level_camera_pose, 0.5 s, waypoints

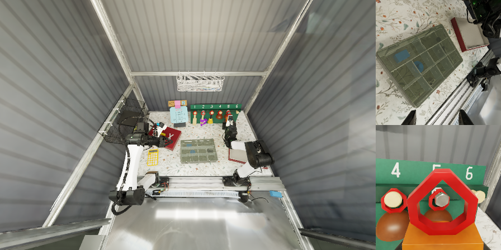R 345 701 594, 25 2 97, 96 -16 -24, 55. L -132 612 340, 77 58 28, 63 -59 -51, 40. Camera 897, -1 79 61, 100 2 0
R586675398525502597596484476055 L467653335577558528563441449040

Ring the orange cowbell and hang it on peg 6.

R586676398524502597549586486014 L467653335576559527563441450040
